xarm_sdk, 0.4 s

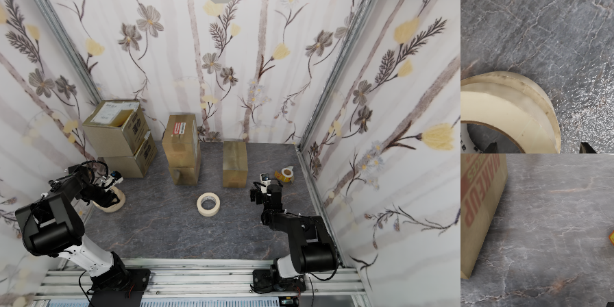R 380 -271 78, 87 9 -48, 14 -99 7, 95. L 312 442 70, 29 -17 -94, -50 -87 0, 54. Camera -111 -86 883, 67 -2 -75, 0 -100 3
right.set_servo_cartesian([379.8, -271.4, 78.3, 171.5, -61.0, 15.3])
right.set_gripper_position(850)
left.set_servo_cartesian([312.3, 441.5, 70.0, 179.8, -19.5, -30.0])
left.set_gripper_position(485)

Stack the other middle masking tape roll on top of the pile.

right.set_servo_cartesian([379.9, -271.4, 78.4, 171.5, -61.1, 15.3])
left.set_servo_cartesian([306.4, 401.9, 144.5, 180.2, -19.7, -30.0])
left.set_gripper_position(494)
